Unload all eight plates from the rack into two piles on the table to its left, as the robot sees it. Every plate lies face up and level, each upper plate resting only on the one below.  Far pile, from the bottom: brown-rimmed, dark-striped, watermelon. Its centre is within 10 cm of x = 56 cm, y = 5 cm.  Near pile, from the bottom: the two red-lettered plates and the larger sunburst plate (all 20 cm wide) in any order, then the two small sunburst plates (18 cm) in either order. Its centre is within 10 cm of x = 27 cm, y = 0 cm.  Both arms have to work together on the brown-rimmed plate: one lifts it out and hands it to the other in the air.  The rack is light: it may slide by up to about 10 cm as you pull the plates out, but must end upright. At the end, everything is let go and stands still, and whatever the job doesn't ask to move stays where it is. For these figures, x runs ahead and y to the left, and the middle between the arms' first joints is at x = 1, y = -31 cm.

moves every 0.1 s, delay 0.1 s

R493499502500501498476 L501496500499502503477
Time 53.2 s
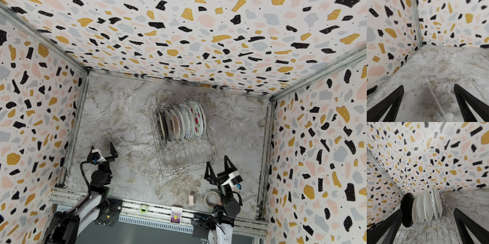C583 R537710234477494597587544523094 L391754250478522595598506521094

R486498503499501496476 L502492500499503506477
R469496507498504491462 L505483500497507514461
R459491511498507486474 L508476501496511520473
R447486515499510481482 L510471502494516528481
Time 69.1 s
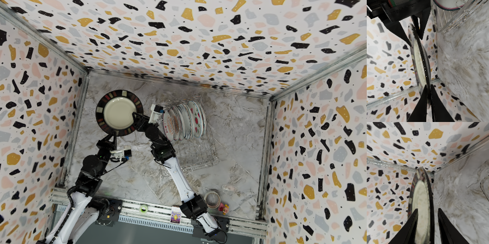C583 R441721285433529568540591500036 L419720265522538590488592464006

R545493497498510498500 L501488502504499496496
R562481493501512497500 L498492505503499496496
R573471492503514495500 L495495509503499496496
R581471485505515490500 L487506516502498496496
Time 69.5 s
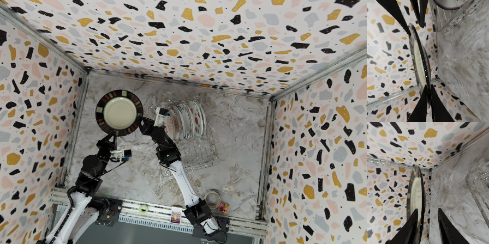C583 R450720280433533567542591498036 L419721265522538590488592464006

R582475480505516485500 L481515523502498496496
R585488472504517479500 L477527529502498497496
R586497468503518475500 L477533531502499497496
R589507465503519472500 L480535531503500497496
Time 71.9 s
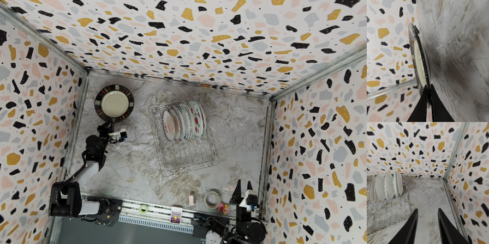C583 R564703212517533593599496483036 L399761286514542590494591459006

R518518497495511502500
R518516497496511502500
R516510497497510501500
R513506498498508500500
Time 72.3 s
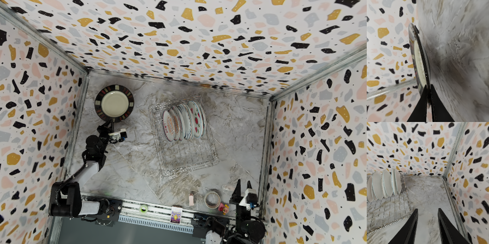C583 R565706211519536591598497481036 L399762286514542590495591459006

R510502499499506500500
R506501500499504500500
R503500500
hold
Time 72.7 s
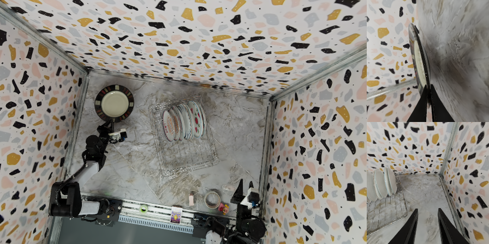C583 R568708211525538589597497474036 L399762286514542590495591459006

R499498500
R498498501
R498498501
R498498500
R499498500
R499498500
R499498500
R499498500
R499498500
R499498500
R499498500
hold
R499498500 L500506500
L500511500
R500498500 L500522500501501500496
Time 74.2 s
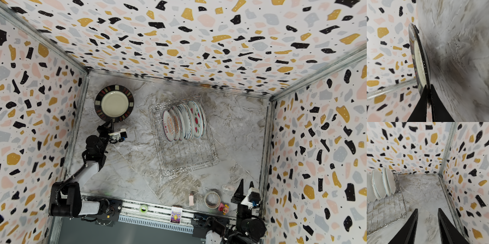C583 R568708211525538589596496474036 L398762285514542590495591458006

L500531501
L501531501
L501523502504501500496
L501508505506501500496
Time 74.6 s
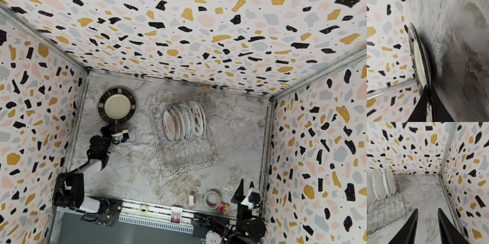C583 R568708211526538589596496474036 L398772285514544589495590456006

L501507502504501500496
L500527489493501501496
L500548477483501501496
L500547478482501501514
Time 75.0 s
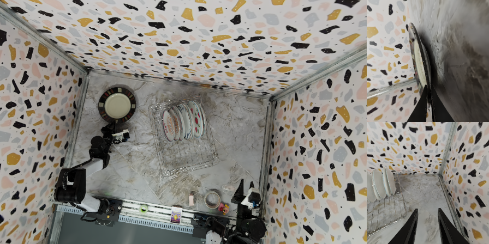C583 R568708211526538589596496474036 L398774285514541590495591459006

L500546479483501501507
L500546479483501501505
L500547478482501501500
L500545478482501501500
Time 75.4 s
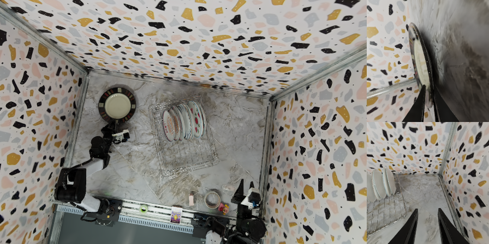C583 R568708211526538589596496474036 L398774285514541590495591460013

L500545478482501501500
L500544479483501501500
L499536476484501501508
L499531472484501501508
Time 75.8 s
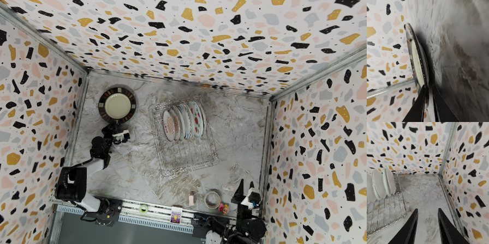C583 R568708211526538589596496474036 L398776285514542590495591459015

L497525461484501501519
L495520452484500500515
L497516454483499498508
L500516461483499497500
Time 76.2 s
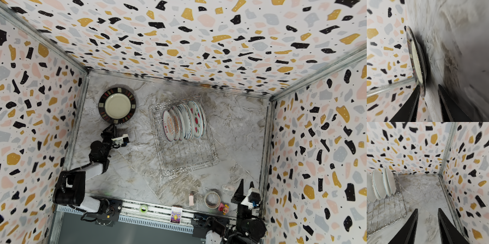C583 R568708211525538589596496474036 L398775277514543589494590458034

L513502463482496490500
L525488459481493484500
L543472459484489478489
L555462464486486475489
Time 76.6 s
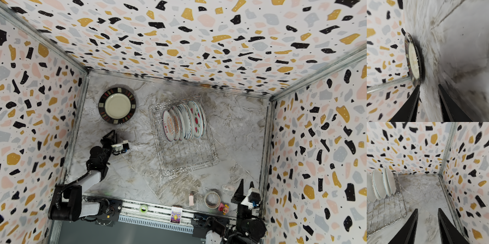C583 R568708211525538589596496474036 L403770268516549585502586449032

L560468466486482472492
L558474468485480472500
L559473474487478471500
L559469478489477470500
